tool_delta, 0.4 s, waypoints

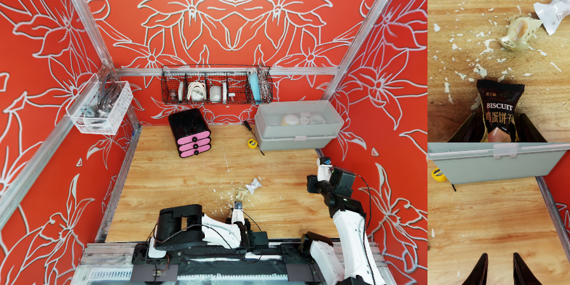R 432 713 387, 8 64 76, 99 -1 -10, 31. L 98 856 258, 4 71 70, 100 -1 -4, 45. Camera 874, 0 77 64, 100 1 0

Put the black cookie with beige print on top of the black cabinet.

R500500500500500500499 L499499503501500500491
